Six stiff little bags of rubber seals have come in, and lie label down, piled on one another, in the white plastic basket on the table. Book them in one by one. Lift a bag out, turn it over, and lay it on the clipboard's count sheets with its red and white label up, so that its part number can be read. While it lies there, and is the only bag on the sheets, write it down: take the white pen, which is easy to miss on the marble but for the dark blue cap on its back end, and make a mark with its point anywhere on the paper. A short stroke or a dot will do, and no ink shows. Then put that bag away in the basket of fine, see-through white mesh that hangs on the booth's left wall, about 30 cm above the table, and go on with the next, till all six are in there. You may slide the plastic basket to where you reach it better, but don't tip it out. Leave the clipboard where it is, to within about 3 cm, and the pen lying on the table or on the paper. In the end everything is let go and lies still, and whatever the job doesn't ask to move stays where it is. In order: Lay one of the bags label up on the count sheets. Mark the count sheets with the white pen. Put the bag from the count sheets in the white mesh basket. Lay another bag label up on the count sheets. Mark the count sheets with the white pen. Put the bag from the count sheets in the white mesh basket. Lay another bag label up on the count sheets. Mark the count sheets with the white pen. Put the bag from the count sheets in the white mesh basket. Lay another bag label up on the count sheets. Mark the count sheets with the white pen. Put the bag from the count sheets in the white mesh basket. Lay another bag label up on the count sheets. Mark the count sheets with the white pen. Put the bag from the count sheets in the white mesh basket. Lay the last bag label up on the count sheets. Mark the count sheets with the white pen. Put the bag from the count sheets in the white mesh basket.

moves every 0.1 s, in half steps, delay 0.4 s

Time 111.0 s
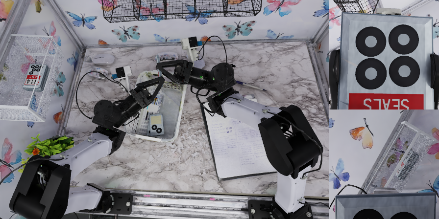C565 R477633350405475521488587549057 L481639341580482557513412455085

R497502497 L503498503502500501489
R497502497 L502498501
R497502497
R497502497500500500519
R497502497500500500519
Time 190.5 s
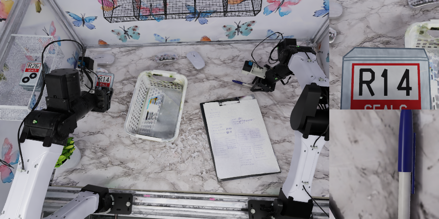C565 R571708369458590510539508592035 L434639335510568573599502485057

R483436490508494506500 L401414507518516498490
R481438496512494506500 L382448503514518499490
R482438504514494505500 L372480499510514500490
R483438506515494505500 L374488499511514502490
R483440508515496505500 L413478496511512504490
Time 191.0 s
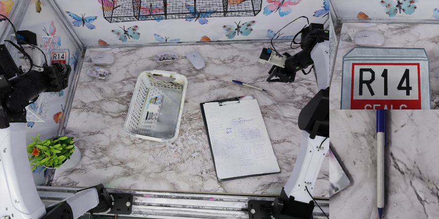C565 R582691369460590515541503591035 L409616341503560580600499497057

R483452506512498506500 L443464493514508507490
R487470505508498506500 L484462491514510507490
R493490504 L504464491514510507490
R496506501 L509472494512508506490
R500510500 L507474494509506504490
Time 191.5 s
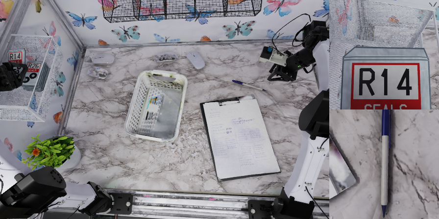C565 R582687368459590515539502592035 L378614342502559581600496501057

R502510500 L507476494509504504490
R502510500 L505476495509504504490
R502510500 L505478497509502504490
R502510500 L503480497507502504490
R502510500 L503482497507500504490
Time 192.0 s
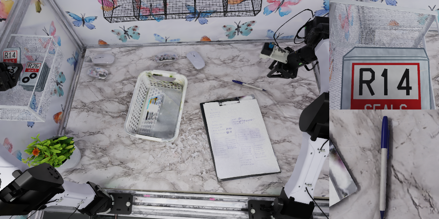C565 R580681369457588518538499593035 L375612342503557582600497498057

R502510500 L503484497505500505490
R502510500 L503486495505500505490
R502510500 L501494498
R502508500
R502508501 L497508503
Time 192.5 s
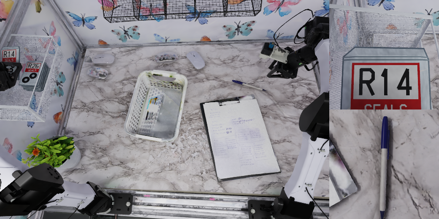C565 R579681369457588518538499593035 L376610342504555583600498496057

R500506502 L497510503
R500506502 L497512503
R500506502 L497512503
R500506502 L498508500
R500506502 L498504500
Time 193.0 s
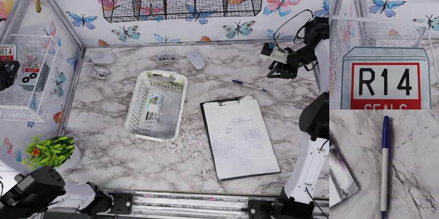C565 R579682369457588518538500593035 L376608341503553585600500496057

R502504501
hold
hold
R500496500
hold
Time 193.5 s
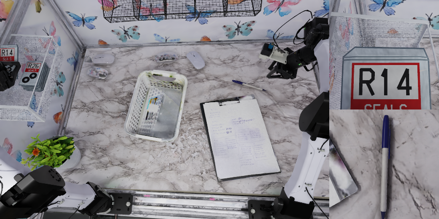C565 R579683369456588517538500593035 L376609341504553584600500496057

hold
L490524502487496505490
L484546502476492512490
L482580512457490518490
L487604522444492523490
L495600530441494520490
L496586528444494515490
L495550515460494513490
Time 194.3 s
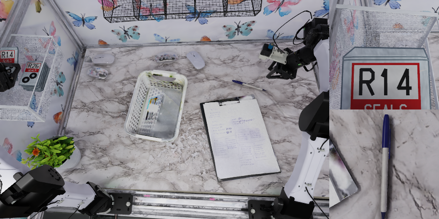C565 R579683369456588517538501593035 L375611341501556583600502498057

L499528502472496511490
L502512491483496506490
L504502491491498504490
L507502494494500501490
L507502496
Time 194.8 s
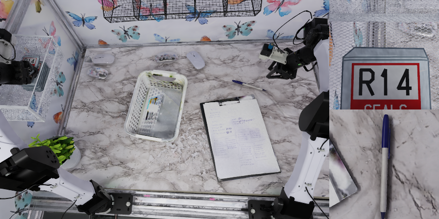C565 R579683369456588517538500593035 L374628350494578562599510496057

L508502498
L508502498
L508502498
L506500499
hold
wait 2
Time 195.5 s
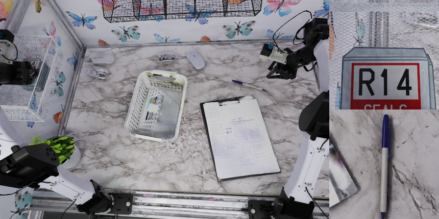C565 R579683369456588517538500593035 L374629349492582557599512497057

hold
hold
hold
hold
hold
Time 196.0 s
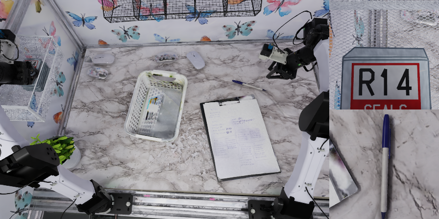C565 R579683369456588517538501593035 L374629349492582556599512496057

L500500500500500502514
L500500500500500502508
L500500500500500500505
hold
hold
hold
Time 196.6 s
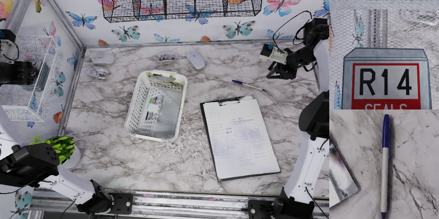C565 R579683369456588517538501593035 L374629349492582556599512496063

hold
hold
hold
L506476499516502498500
L514452499530506497500
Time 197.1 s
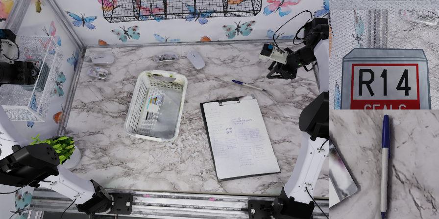C565 R579683369456588517538500593035 L374629349492582556599513496065

L526414480549510489500
L531374458565512481500
L525360432564510477500
L523368421555508473500
L514408435536506479500
L507442451522504487500
L514470472510506491500
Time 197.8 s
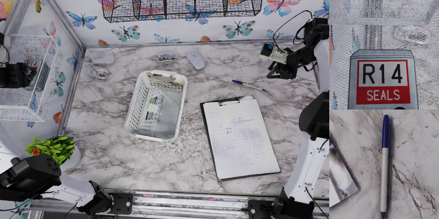C565 R579683369456588518538500593035 L376620344497571571600508496065

L518482481507506494500
L518484490505506497500
L516486490504504499500
L514488491
L512486491
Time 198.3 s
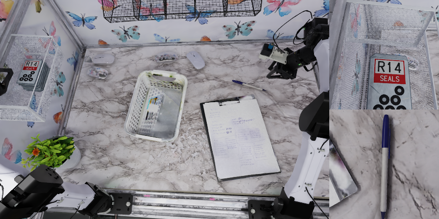C565 R579683369457588518538500593035 L374606334501556583600500499065

L510486491
L508488492
L507492494
L503496497
hold
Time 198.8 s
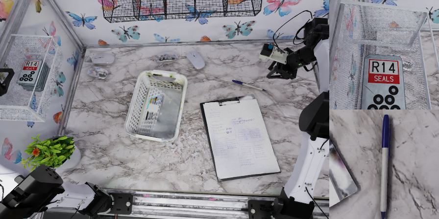C565 R579683369457588518538500593035 L375606334503555583600499497065

L497504503
L497504503
L497504503
L497504503
L497504503
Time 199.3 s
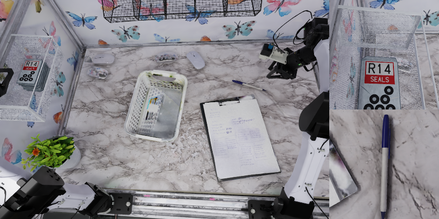C565 R579683369457588518538500593035 L376604333503554584600500496065

L497504503
L497504503
L497504503
L497504503
L497504503
L496502501
L497502503
L497502503
L496502501
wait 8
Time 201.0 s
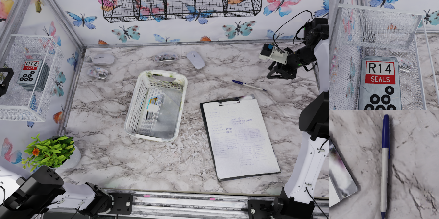C565 R579683369457588518538500593035 L376605333503554584600499496065

hold
hold
hold
hold
hold
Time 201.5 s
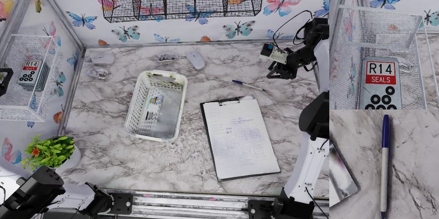C565 R579683369457588518538500593035 L376604333503554584600500496065

hold
hold
hold
hold
hold
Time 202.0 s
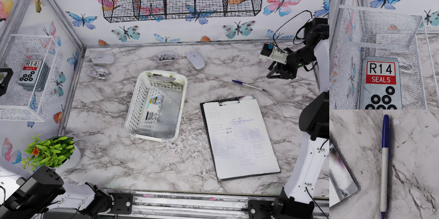C565 R579683369457588518538500593035 L376604333503554584600500496065

done
